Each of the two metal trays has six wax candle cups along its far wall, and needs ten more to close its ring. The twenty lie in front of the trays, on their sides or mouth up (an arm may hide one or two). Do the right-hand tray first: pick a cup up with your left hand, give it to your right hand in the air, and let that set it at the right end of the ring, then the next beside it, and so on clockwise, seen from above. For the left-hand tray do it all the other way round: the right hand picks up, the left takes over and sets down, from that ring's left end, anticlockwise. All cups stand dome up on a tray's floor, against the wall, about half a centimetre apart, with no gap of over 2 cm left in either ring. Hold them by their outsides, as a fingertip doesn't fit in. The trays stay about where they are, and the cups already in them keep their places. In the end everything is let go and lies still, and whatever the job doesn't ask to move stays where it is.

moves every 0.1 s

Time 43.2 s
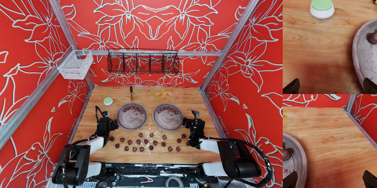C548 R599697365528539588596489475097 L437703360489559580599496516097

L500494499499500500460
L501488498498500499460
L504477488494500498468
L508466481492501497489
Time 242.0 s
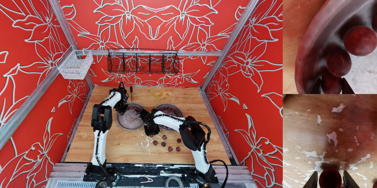C548 R518713337502600491598500520033 L458711384499600499595501470036

R500500500500501500487 L500499501500500500506
R500500500500501500494
R500500500500500500494
R500500500500500500494
R500499500501500500504 L499498501
R500498500 L499497501
R500488500503500502500 L499487501503500500500
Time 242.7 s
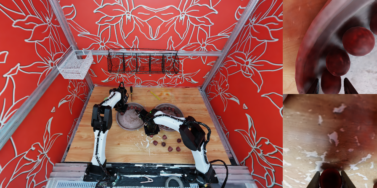C548 R518713336502600492598500520029 L459710385499600499595501470039

R501478500504500504500 L499479500505500500500
R501468501506501507500 L500470499507500498507
R501458501507502509500 L500461499510499496507
R502459500505503509500 L504462496512498493510
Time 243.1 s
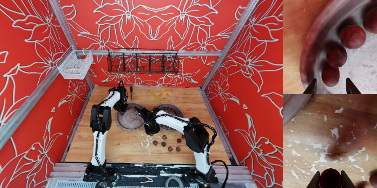C548 R517708337498600495598503520029 L459707384500600502595501470045

R503466499502505508500 L507468495512497490507
R504471499496510508500 L514476490511496487500
R504470500492514510500 L520481488511495484500
R504465504491516512500 L527479483511494482500
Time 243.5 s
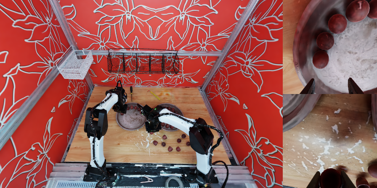C548 R517700338490599495599511512029 L462701378511599508596492474051

R503462505491517514500 L532474482513494481500
R502465502491514513500 L534472485514495482500
R501466500491513513500 L537472484514495483500
R500467501491513513500 L537474483513495483500
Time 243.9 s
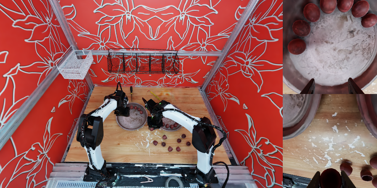C548 R517693341479597490598521496029 L471696369524596516595479478051

R501467501492513512500 L535477483511494484500
R501467502492514513500 L535476482511494483500
R500467503492514513500 L535475482512494483500
R500468503492513513500 L533475482512494483500
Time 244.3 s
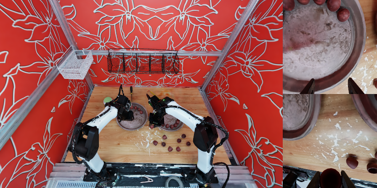C548 R517689343470594486595528484029 L479693361534591522593470481051

R500469503492514513500 L534473482512494482500
R500470503492514514500 L535473483512493481500
R500472502493513513500 L533475483512493482500
R499472503493514515500 L534474483513493480500
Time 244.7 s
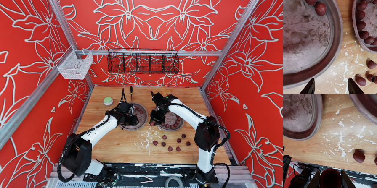C548 R518684345458589483588535467029 L490689350546583530589457483051

R498473503492515516500 L534473483514492478500
R498477502494513514500 L527475490512492481500
R499482502492514515500 L526474494513491480500
R498485501492515515500 L525473498514490479500
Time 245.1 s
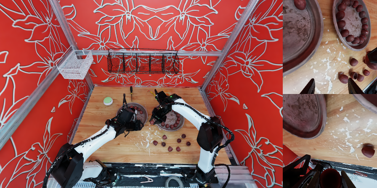C548 R517681347449584483580540454029 L498686343556574536582445484051

R498485501494513514500 L519478499513491482500
R497486502494514515500 L518476501514491480500
R495486503494514516500 L517474505516490478500
R496487502495512514500 L513476506515491481500
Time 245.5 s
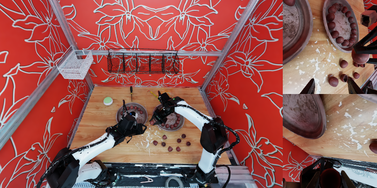C548 R517683346438577484567541438029 L504686338564562545574434486051

R495490503495514515500 L514474508515492479500
R494491502495514516500 L512471512516491478500
R496490502496513515500 L510473510515492480500
R495489504498511513500 L508475510514493482500
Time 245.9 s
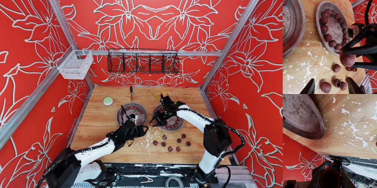C548 R517685346431571487555541427029 L507685338569550552565426485051

R495488505500509512500 L507473511513494484500
R496490503500507512500 L506477511512494485500
R497492502500507511500 L505481509511495486500
R498490503500505510500 L503483507510496488500
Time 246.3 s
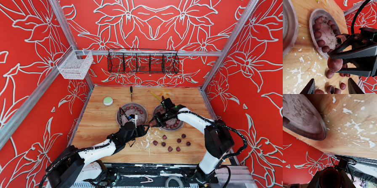C548 R516688346426566490547541422029 L509684339571541557558420484051

R499487503501504508500 L501483506509496491500
R499484503503502508500 L501481506509497493500
R500485501503501506500 L500483505508498494500
R502486500502500506500 L499486504507498495500
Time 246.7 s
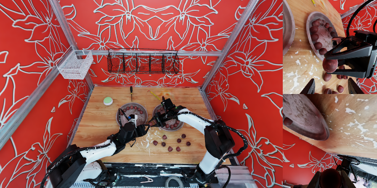C548 R515687347424564492544542421029 L509682340572536559555419482051

R502487500502500505500 L499488503506498496500
R502489500502500504500 L499489503505498496500
R501493499502500503500 L499490502504499497500
R500498499 L500492501503500498500
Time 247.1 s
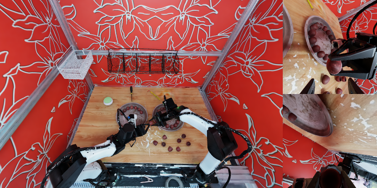C548 R515684347421561494542546421029 L509680341572532561554418481051

L500494500
L500496500
L500497500
hold
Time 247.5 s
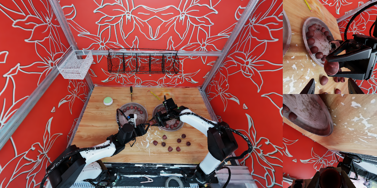C548 R515684347421561494542546422029 L509679341572531562553417479051

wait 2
L505502504
L509503508499500502500
L512503510
L513501512
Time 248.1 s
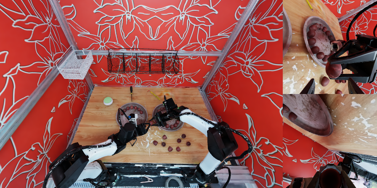C548 R515684347421561494542546422029 L510681342572533561554418481052

L512500510499500501500
L511500509
L511499509
L511501508499501501490
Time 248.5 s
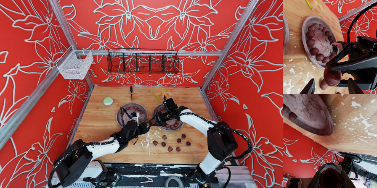C548 R515684347421561494542546422029 L513681344572534561555418481050

L511502508499501501490
L510501507499501501494
L508501505
L506501503
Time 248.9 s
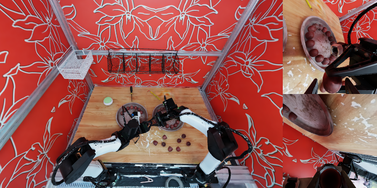C548 R515684347421561494542546422029 L514681346571534561555418482043

L505501502
L505501502
L505501502
L504501501
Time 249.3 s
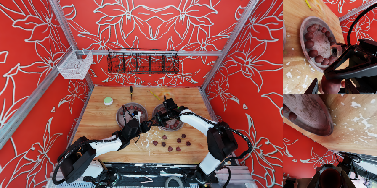C548 R515684347421561494542546422029 L515681346572534561555418481043

L502502500
L501503499
L500503499
hold
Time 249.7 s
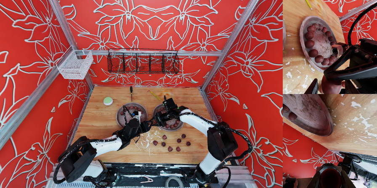C548 R515684347421561494542546422029 L515682346571535561555419482043

hold
L500500500500500500481
L500499500501500500481
L500499500501500500490
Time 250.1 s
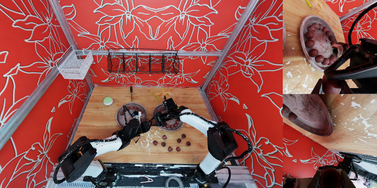C548 R515684347421561494542546422029 L515682346571535560555419482029

L500500500500500500495
L500500500500500500495
L500500500500500500495
R500500500500500500523 L500499500500500500505
R500500500500500500523
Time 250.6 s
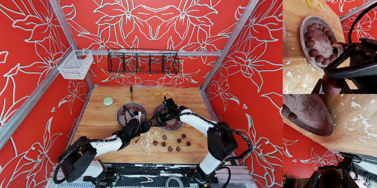C548 R515684347421561494542546422044 L515682346571535560556419482029

R500500500499500500515
hold
hold
hold
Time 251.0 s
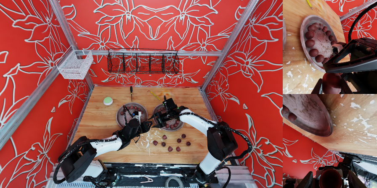C548 R516684347421561494542546421051 L515682346571536560556419482029

hold
R500499500
R504501504499501500500 L496497497501499499500
R508503507499503499500 L493496495
R511503509500503499500 L490494492502499498500
R511501509 L488495490
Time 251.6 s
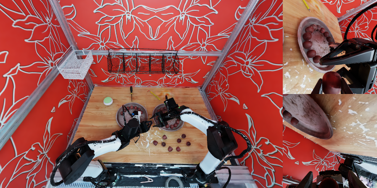C548 R518685349421562495539544419051 L515679346572533561554418480029

R508498505505497497500 L488500491499499501500
R505495501509492496500 L490501494498499503500
R502492496515487495500 L489503498496499506500
R501492493518483494500 L487503501494500508500
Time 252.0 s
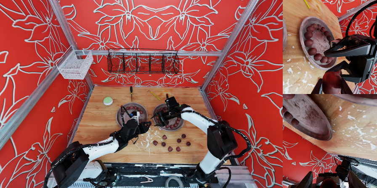C548 R520685350423564495543546423051 L513678344572535560555419481029

R502495487520481492495 L483501506493500510500
R502495483522479492495 L477500511492500511500
R501496480522478492500 L469505514490501514500
R502494479523478493500 L463512514488502516500
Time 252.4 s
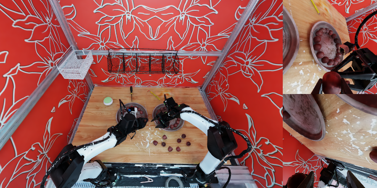C548 R521686346431572493561553441047 L506676350566546560564424488029

R502492484519483495500 L471514507489503513500
R503495483518484495500 L470517505489504513500
R504499482518484494500 L469521506488504513500
R503501482516485495500 L471519507489503512500
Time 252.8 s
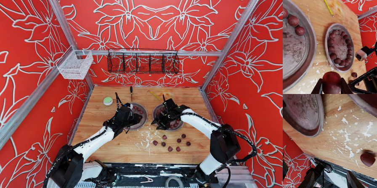C548 R522687341435576494571557459047 L496677356559558556573431494029

R503500482517484495500 L468520510489503512500
R503500482518484495500 L467521510488504512500
R502499484516485495500 L470519509489504511500
R502499484517485495500 L468519510489503511500
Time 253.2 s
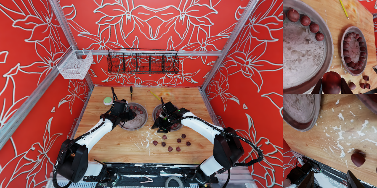C548 R523688336441580494579557476047 L486681362552569551580440500029

R502500486518484495500 L468520508489504512500
R503501486517485496500 L470519507489504511500
R502500487518484496500 L467520508488503512500
R501500488520483496500 L466521508487503513500
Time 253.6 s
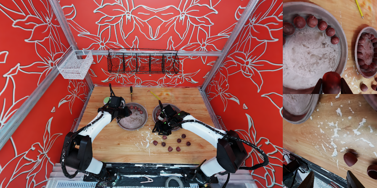C548 R524691331446584496584554493047 L476684368545578544586449503029

R500499491518485497500 L472519505488503511500
R500500491520484497500 L470521505487502513500
R500501492521483496500 L468523503485502515500
R500503489523480495500 L467524505485501517500
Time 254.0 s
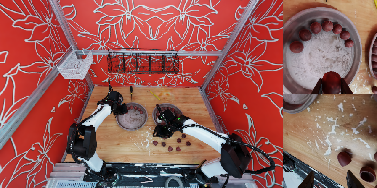C548 R525693327450587499586549510047 L470686373538585537591458505029

R500502491524479495500 L467525503484501518500
R500502494525479495500 L472525497484500517500
R500502496525479494500 L475523495484500517500
R499502498525479494500 L478522492484500516500
